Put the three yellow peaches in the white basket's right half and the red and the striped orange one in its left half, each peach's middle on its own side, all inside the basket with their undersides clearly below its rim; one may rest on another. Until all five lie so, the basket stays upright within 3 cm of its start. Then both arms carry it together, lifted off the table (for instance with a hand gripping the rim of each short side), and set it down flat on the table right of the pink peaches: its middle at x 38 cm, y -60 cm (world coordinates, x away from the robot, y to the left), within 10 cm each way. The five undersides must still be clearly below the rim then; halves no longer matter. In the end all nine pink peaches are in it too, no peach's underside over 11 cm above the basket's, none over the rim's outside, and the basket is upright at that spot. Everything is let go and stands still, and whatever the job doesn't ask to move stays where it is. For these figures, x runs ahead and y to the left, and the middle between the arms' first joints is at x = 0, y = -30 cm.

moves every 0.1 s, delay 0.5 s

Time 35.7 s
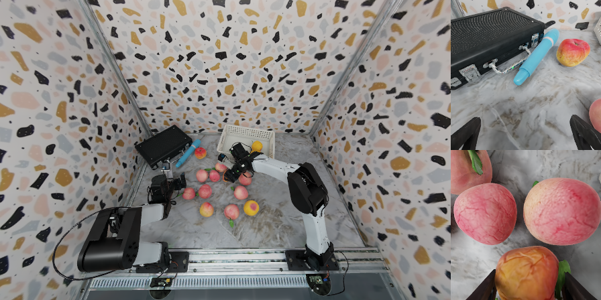C551 R507687361458589518549506587065 L439680357499542591600498502095

R512452526505509504490
R515460532505510505490
R514469536505510505490
R513477539505510505490
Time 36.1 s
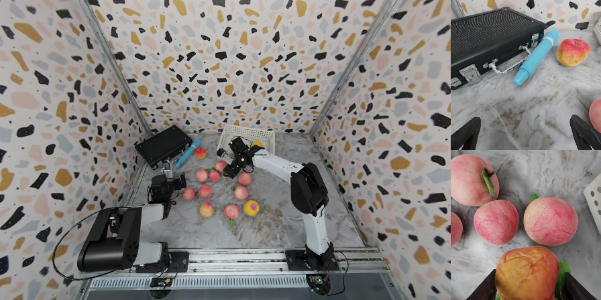C551 R506679362458589517549506587065 L439680357499542591600498502095

R512486542505510505490
R511498546504510505490
R510513548503509504490
R509518550503509505490
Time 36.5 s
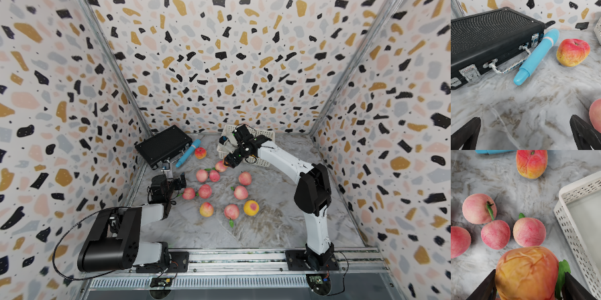C551 R506663369454585525553504584065 L439680357499542591600498502095

R507520550504509506490
R506518551506509507490
R504520551508509508490
R503523550508509509490
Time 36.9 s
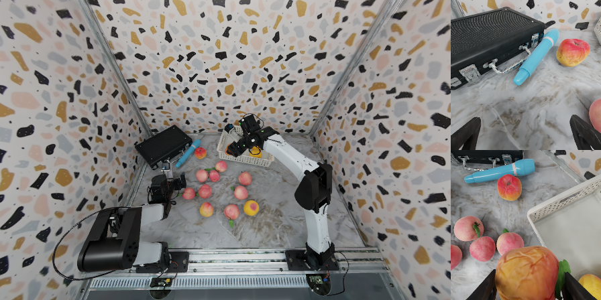C551 R511653381451579537561501579065 L439680357499542591600498502095

R501527549508509509490
R502532547508509508490
R501538544508509508490
R501540542508509507490
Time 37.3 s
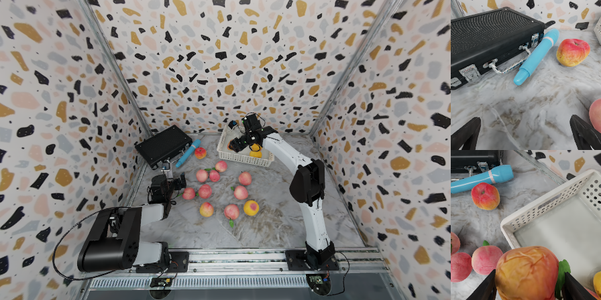C551 R514658393452576543567501574065 L439680357499542591600498502095

R501544539507508506490
R502546538506508505490
R502547535504507504490
R501542533504506503490
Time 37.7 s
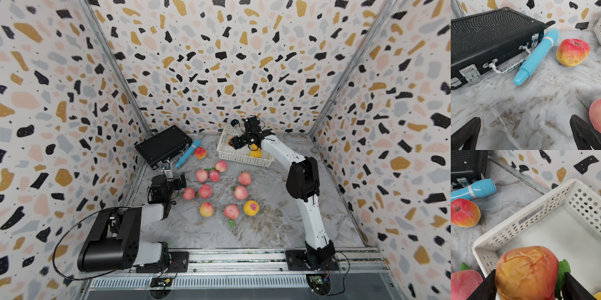C551 R514665404450569552572501569065 L439680357499542591600498502095

R502527528504505502490
R501520525505504502490
R502516522504504502490
R502518521504504501490
